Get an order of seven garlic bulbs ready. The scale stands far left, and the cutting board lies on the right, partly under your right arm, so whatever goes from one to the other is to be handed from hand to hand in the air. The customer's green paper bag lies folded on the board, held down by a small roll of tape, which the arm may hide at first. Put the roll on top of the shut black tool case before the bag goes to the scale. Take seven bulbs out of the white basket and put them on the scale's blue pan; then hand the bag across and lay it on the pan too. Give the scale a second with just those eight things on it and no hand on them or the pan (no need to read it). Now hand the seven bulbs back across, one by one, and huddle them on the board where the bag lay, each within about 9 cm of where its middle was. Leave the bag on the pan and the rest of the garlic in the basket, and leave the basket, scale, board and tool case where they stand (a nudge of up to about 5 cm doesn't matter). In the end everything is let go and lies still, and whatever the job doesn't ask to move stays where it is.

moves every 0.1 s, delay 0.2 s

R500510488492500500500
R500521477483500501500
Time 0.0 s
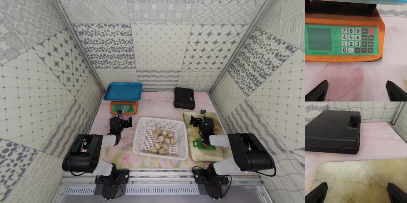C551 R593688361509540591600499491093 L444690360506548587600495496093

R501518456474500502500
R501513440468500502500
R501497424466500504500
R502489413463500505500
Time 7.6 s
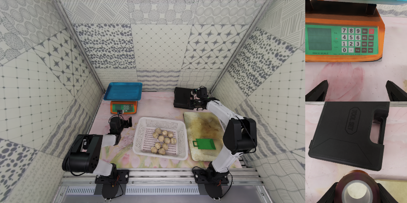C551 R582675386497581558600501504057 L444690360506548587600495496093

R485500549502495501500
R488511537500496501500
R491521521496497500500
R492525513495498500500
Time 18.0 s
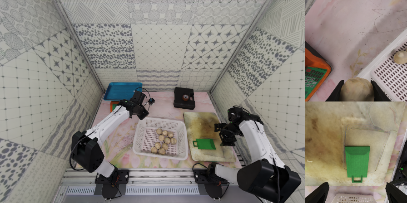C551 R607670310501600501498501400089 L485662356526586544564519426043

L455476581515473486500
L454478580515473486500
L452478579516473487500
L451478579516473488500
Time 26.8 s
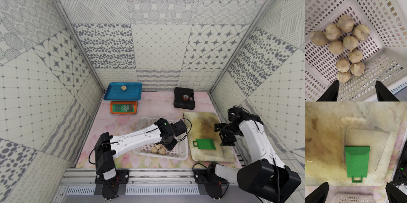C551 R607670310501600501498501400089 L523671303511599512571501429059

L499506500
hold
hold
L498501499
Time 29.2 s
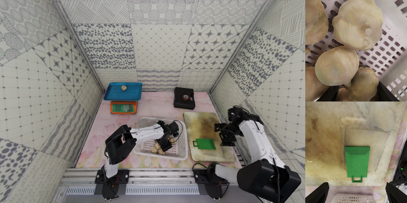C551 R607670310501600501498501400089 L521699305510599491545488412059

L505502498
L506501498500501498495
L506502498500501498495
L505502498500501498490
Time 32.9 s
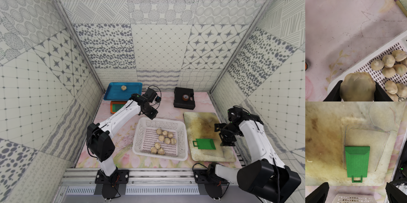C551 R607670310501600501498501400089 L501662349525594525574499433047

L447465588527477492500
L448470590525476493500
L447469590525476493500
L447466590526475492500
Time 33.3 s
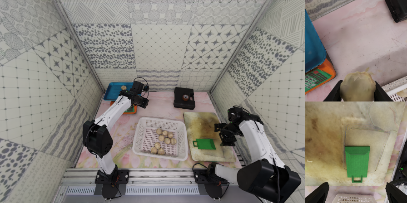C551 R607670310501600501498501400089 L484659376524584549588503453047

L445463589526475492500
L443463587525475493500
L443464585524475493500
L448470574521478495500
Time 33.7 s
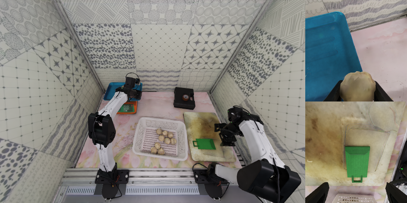C551 R607670310501600501498501400089 L471660397518575563595502470047

L453474563518481496500
L461489547512486499500
L466502536507489500500
L473508523503491501500
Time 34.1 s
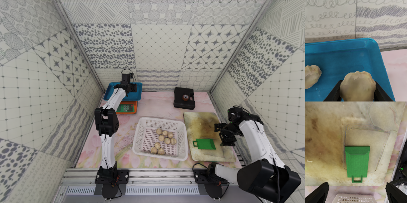C551 R607670310501600501498501400089 L458662422510565575599499488047

L477509515500492502500
L481500510501493502500
L482500506500493502500
L482500503500493502500
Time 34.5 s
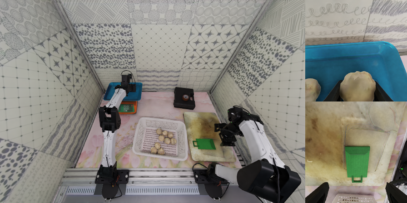C551 R607670310501600501498501400089 L454669429508565575600499491047

L482501502500493502500
L482501502500493502518
L482502502500493502518
L482501502500493502512
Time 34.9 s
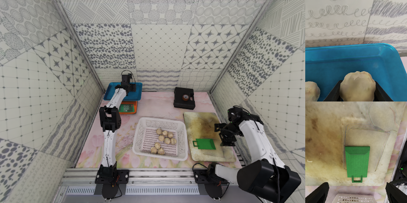C551 R607670310501600501498501400089 L454669430508565575600499491050

L482496502501493502500
L482492502502493502500
L482491502502493502500
L483491502502494501500
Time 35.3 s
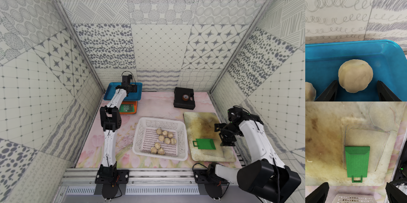C551 R607670310501600501498501400089 L454672429508567574600499491064

L487491502502496501500
L493491501502497500500
L499491501
L502492501
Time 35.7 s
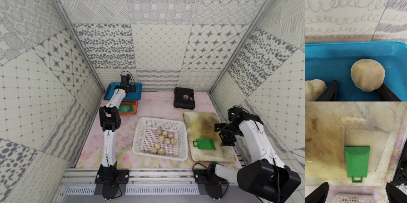C551 R607670310501600501498501400089 L450672430503567575600500496064

L502492500
L502492500
L502492501
L501493501
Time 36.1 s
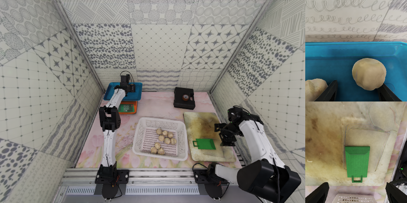C551 R607670310501600501498501400089 L449672430502567575600500497064

L501493501
L500493501
L500493501
L500493501
L500493501
L500493501
L501493501
L501494500
L500494500
L500494500
L500498500
L500503500
L500506500
L500506500
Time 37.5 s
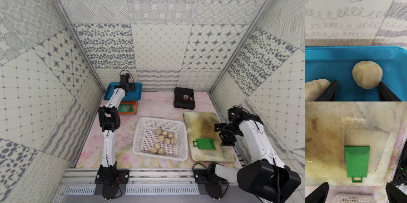C551 R607670310501600501498501400089 L449669430502565576600500497064

L501506499
L500506499
L501506499
L500503495497501501500
L500500490495501501500
L499484483495500501500
L499466478495500500500
L504452469497500499500
L509446462498500499500
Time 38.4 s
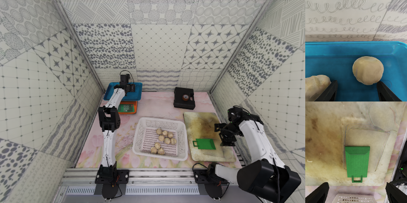C551 R607670310501600501498501400089 L449670428502568573600501497064

L521463444494500498500
L531488431488501498500
L538512419481501498500
L538521416478501498500
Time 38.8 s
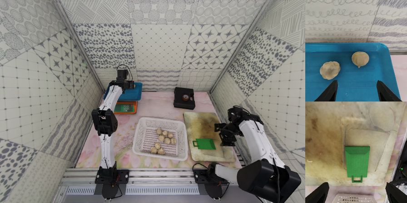C551 R607670310501600501498501400089 L451653416503568574600499497064

L535522414478500498500
L532518412478500498500
L531515412479499498500
L531513412479499499500
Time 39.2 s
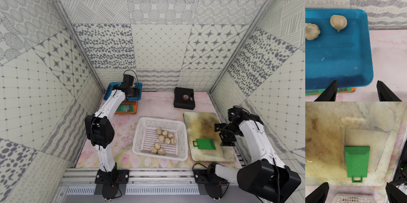C551 R607670310501600501498501400089 L465655391507580560600496494064

L531516412479499499500
L530519411478498500500
L528521411478498500500
L527520411478497500500
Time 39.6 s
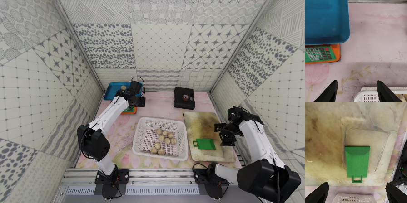C551 R607670310501600501498501400089 L476655369511586549599492492064

L526520412478497500500
L527519412478497500500
L528520413478498500505
L529520413478499500505
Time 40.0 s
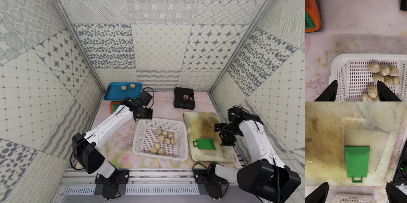C551 R607670310501600501498501400089 L491658340515593532599487491064

L528522422481500500500
L528523431484502500500
L519534450488502501500
L512544466492503502500
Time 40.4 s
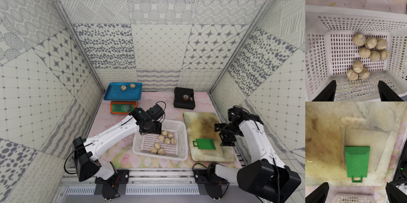C551 R607670310501600501498501400089 L504661316519597517598482488068

L499543479494502504500
L493535486495501505500
L494520491496501504500
L495512492497501503500
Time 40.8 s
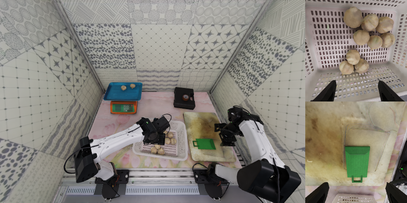C551 R607670310501600501498501400089 L507673306518598510598483485068

L495509493497501503500
L494509492496501504500
L493509491496501504500
L492509491496501505500
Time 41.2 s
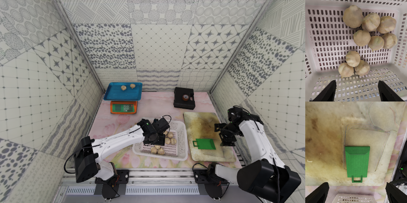C551 R607670310501600501498501400089 L508674306519598510597483485068

L492508492496501505500
L493506493497500504500
L495505495498500503500
L497504497
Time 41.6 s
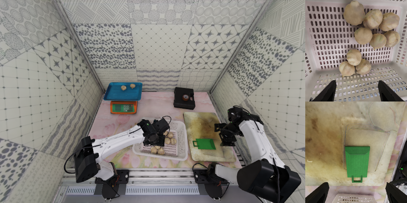C551 R607670309501600501498501400089 L507675305518598508598484485068

L499502499
hold
hold
L502504500496502500500
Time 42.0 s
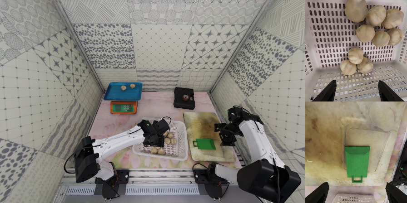C551 R607670309501600501498501400089 L506676304516598507598485485068

L504507498493504500500
L508516503489505499500
L512520510487505498500
L516529514491503496500
L519535514496501495500
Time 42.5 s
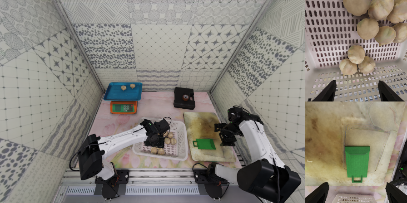C551 R607670309501600501498501400089 L506681303513599498598486485068

L517535508499502495500
L512536503500501497500
L508528501500502498500
L505520500501502498500
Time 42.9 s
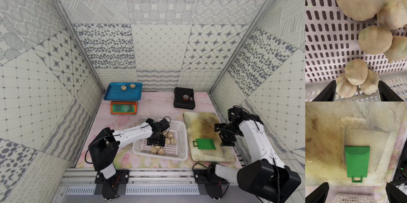C551 R607670309501600501498501400089 L509693305513599491598486487068

L505510500501502498500
L504506500
L503505499500502500495
L502506499499501500495
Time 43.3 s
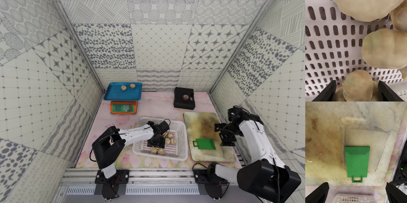C551 R607670309501600501498501400089 L509699305513599491598486487068

L501505499499501500490
L500504498499501500490
L499503498499502500490
L499503498499502501490
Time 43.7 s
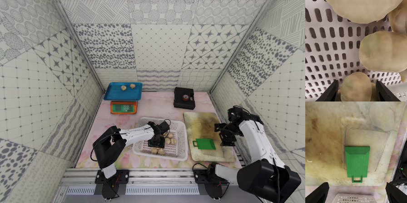C551 R607670309501600501498501400089 L510699305514599491598485486059

L499503497499501501490
L498503497499501501490
L498502498499501501490
L499502498499501501490
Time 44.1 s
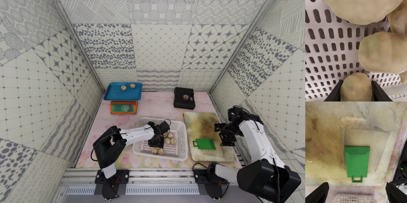C551 R607670309501600501498501400089 L510700305514599491598485486046

L499501498499501500495
L499501498499501500495
L499501498499501500495
L499501498499501500505
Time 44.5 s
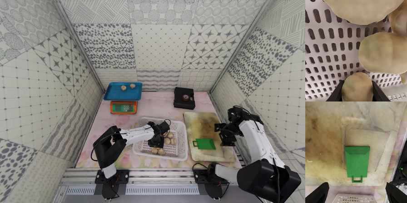C551 R607670309501600501498501400089 L510700305514599491598485486042

L499501498
L499501498
L499501498
L499501498
L499501498
L494496496498500503500
L490490494497501505500
L486474493495500506500
L484458493495500508500
L489434498497499506500
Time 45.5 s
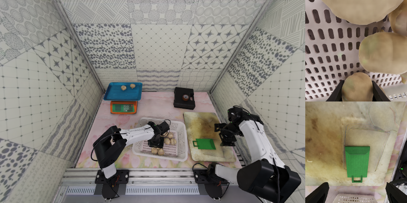C551 R607670309501600501498501400089 L509700304512599489598486485042

L493416502501499503500
L495411516507500499500
L495413527513501496500
L488429549520502496500
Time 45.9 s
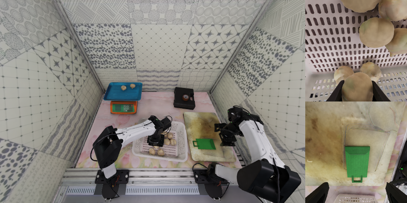C551 R607670309501600501498501400089 L507685303505598483598492483042

L481444569526501496500
L472457586531499497500
L470462595534498497500
L471463600536498497500
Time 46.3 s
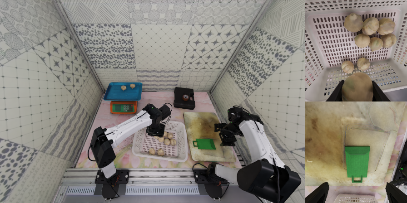C551 R607670309501600501498501400089 L506667315510599494597489480042

L473460603537497496500
L474459605538497496500
L474461606538496497500
L473463607537496498500
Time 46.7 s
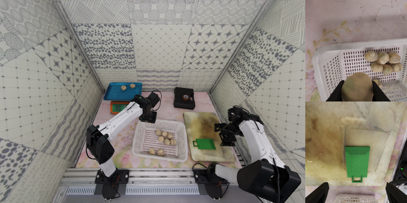C551 R607670309501600501498501400089 L495662340511598517598492480042

L473462608537495498500
L472460608537495498500
L471458608537494498500
L470456607537494498500
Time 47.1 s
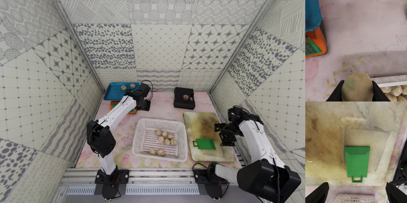C551 R607670309501600501498501400089 L487661363512593536598495481042

L469455606537493498500
L467456603536493498500
L467456599535493498500
L470460587531493498500
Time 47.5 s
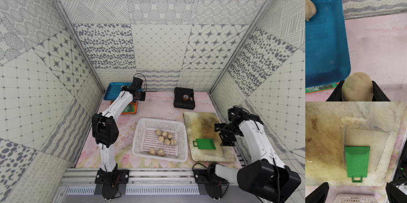C551 R607670309501600501498501400089 L476661393510582557599498484042

L473464576527494498500
L478479559520495498500
L481492548514495498500
L485498533509496499500
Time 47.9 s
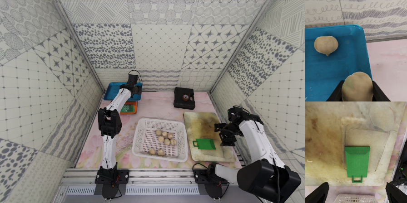C551 R607670309501600501498501400089 L467664415507572569599501488042

L488497525507496499500
L491490519507496499500
L491494516505495499500
L491494515505495500500
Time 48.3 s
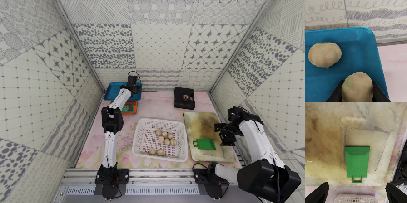C551 R607670309501600501498501400089 L465671421507572569599501489042

L491495513505495500500
L491495512505495500518
L491496511505495500518
L490494511505495500512
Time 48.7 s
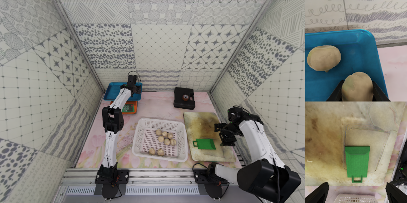C551 R607670309501600501498501400089 L465671422507572569599501489044

L495494510505496499500
L498492510505497499500
L498492510505497499500
L498492509505497499500
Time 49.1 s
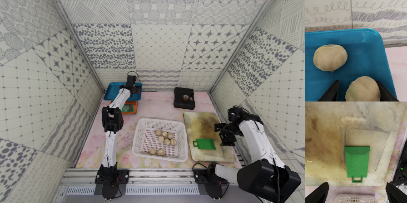C551 R607670309501600501498501400089 L463672423506572569600501491058

L498492508505497499500
L498492506504498499500
L499492504503498499500
L499493503
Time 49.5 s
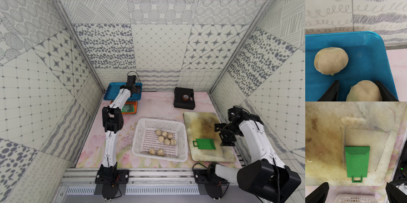C551 R607670309501600501498501400089 L462672424505570571600502492058

L500493502
L500493502
L500493502
L500493502
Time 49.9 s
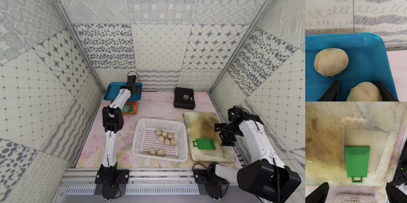C551 R607670309501600501498501400089 L462672425505570571600501493058

L500494501
L500495501
L499497500
L499498500
